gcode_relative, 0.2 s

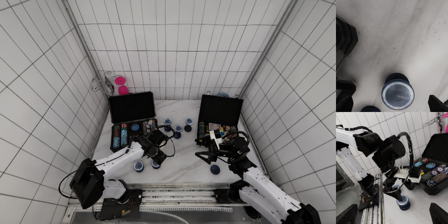R 175 -87 261, 16 99 -1, 93 -16 -35, 92. L 205 125 100, 22 -17 -96, -67 -74 -2, 91. Camera -122 66 892, 64 -1 -77, -1 -100 0

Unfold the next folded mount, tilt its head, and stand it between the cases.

T1 G91 G1 X0.0 Y0.0 Z0.0 A0.0 B0.0 C0.0 S92.4
T2 G91 G1 X-12.3 Y9.1 Z-2.4 A-0.4 B-0.1 C-0.4 S91.6
